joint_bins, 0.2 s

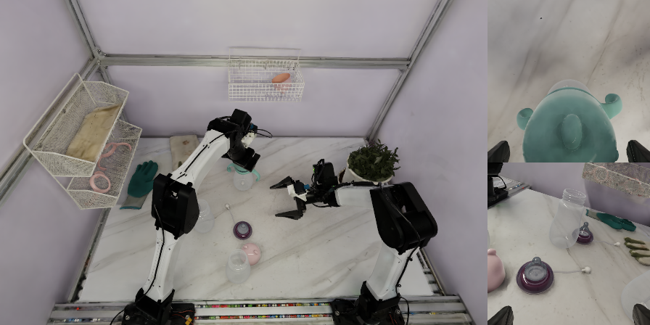R joints 13 107 54 4 -75 -65, 320 -57 121, -7 98 -21, 95 13 27, 92. L joints -28 127 127 -66 2 5, 462 59 165, 34 -22 -92, -55 -84 0, 89. Camera -143 82 870, 65 -3 -76, -2 -100 2

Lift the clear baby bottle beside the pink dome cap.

139 98 116 106 154 137 255 129 123 142 112 129 130 246
